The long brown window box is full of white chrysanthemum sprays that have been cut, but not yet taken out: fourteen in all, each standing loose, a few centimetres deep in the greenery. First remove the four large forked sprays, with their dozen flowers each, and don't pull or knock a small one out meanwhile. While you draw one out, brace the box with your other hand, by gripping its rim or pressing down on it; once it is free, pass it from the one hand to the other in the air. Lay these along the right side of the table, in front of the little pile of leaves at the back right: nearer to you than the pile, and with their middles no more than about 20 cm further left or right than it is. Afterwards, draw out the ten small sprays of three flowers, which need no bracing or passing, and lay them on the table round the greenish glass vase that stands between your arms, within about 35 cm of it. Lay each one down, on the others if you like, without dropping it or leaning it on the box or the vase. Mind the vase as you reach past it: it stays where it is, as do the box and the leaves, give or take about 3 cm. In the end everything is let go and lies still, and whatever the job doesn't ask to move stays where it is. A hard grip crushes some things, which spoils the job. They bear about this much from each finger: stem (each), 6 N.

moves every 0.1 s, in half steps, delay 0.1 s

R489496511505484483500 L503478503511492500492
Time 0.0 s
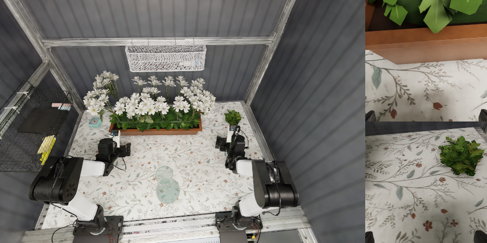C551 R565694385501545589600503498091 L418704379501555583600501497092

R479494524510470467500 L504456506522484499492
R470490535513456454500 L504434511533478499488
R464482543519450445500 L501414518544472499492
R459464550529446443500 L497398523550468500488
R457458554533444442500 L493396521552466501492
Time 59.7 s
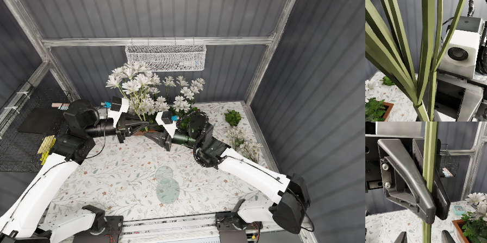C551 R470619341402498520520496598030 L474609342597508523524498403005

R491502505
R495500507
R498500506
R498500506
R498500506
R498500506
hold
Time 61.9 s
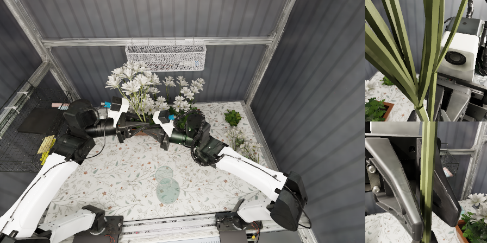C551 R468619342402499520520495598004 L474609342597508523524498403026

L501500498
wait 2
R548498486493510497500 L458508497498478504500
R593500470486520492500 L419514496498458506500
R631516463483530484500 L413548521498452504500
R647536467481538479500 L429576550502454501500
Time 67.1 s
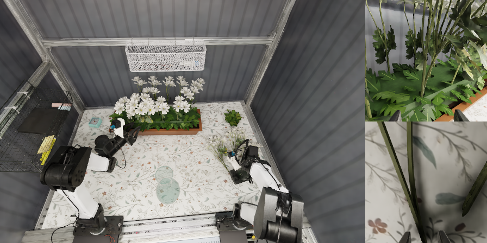C551 R572712334491598520594502533023 L444671386558496582581486442046

R497450512518494503500
R492404514531490509500
R460390537544476508505
R426400560550460506505
R393436572546448500508
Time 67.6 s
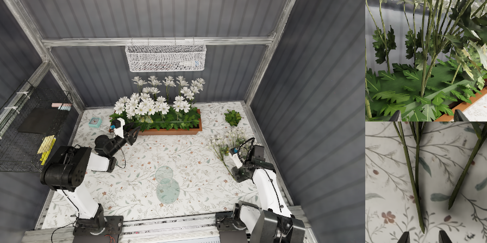C551 R570700337489593536592496539027 L444671386558496582581486442046

R382452582547448496505
R386452599556454491507
R393452608561460489505
R395454612563466486508 L504500506499500493500
R396450616568468483506 L505496513497500488500
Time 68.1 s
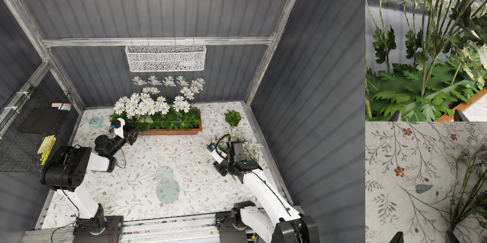C551 R545694349473581551568478570038 L444671386558496582581486442046

R392442619573468481508 L512492523500500485500
R391436623578468481505 L517480531504500485500
R390430625581470478507 L522478535511500485490
R387418628585470480505 L527476533514500487490
R397412623587472479506 L528478532516500494488
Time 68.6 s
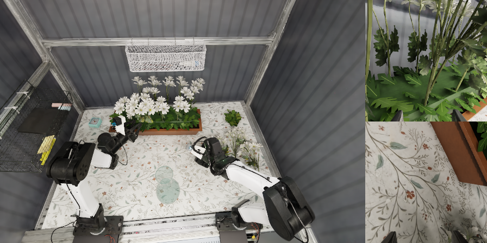C551 R523694364466567566541448575050 L446671392557492582580480443040

R410410618590474478500 L525478528518498499493
R444430600586476472500 L520474524521500507500
R468448584584476466500 L518480519523500512500
R486460572583478464500 L515486511523502517500
R498474560580478460500 L517490505523504518500
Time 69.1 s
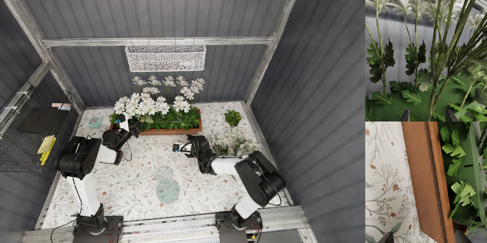C551 R510692379461545580512416553055 L449669397557486581580486441031

R501486564571484465500 L519490502522506520500
R493484571565486471500 L517488501523506523500
R478476577550490485489 L515488500520506519500
R468466584541494496489 L513492499517506516500
R474452565533498505493 L513496499511506511500
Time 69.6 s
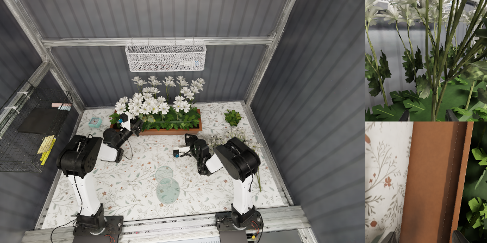C551 R509700389460531586485405528047 L451667398560484578579501439031

R487458540523500508500 L512498498508504508500
R498470519515502506500 L512500498505504504500
R502476516510502507500 L509500499
R502478516510502507500 L509500499
R502478516510502507500 L506500501
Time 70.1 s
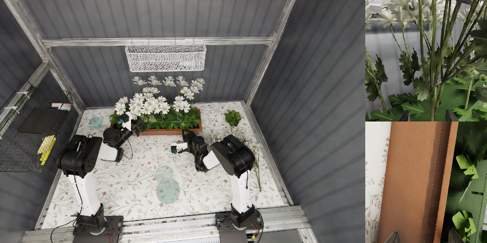C551 R506697393458525588485403520044 L452667398562484577578505438031

R500482515508502506500 L504500500
R498488510507502505500
R498494504
hold
hold
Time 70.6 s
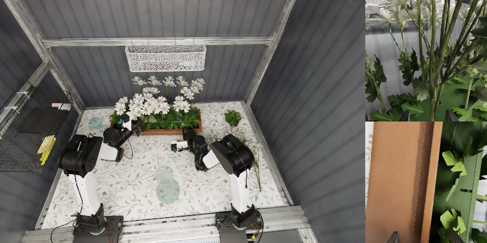C551 R506695395458519589488402516044 L452667398562484576578506438031

hold
hold
R500504500
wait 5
L506500502
L511500505
L513500506
L515502506500500500484
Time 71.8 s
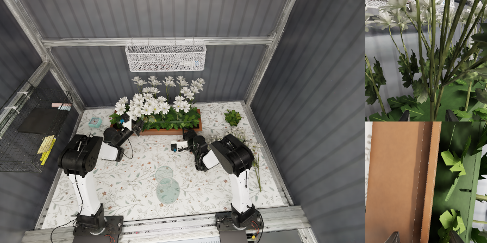C551 R506695395458519589489402516044 L453667398563483576578507437031

L511504509497500501484
L509506510497498501491
L506506511
L505510509
L502512505
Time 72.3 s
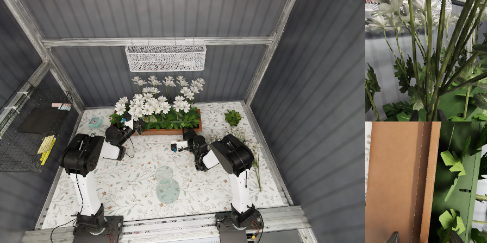C551 R506695396458519589489402516044 L455666400564481575577508436015

L500512504
L500510504
L500510504
L501508503
L499506502
